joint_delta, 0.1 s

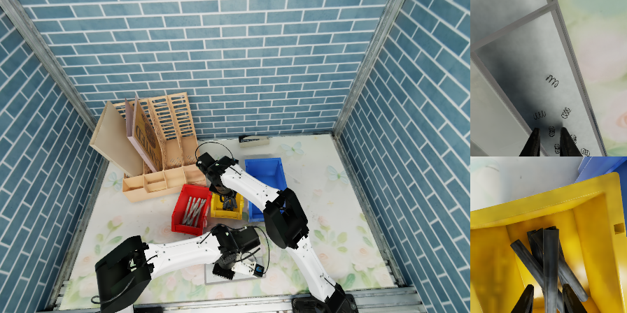R joints 40 136 121 -67 15 63, 404 -17 66, 27 -10 -96, -40 -92 -2, 26. L joints -66 109 73 -53 0 44, 136 -9 31, 0 -1 -100, -94 35 0, 17. Camera -61 -36 888, 62 -2 -79, -6 -100 -2

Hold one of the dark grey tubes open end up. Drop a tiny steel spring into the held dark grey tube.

R496509491510494497500 L498501496508498503501
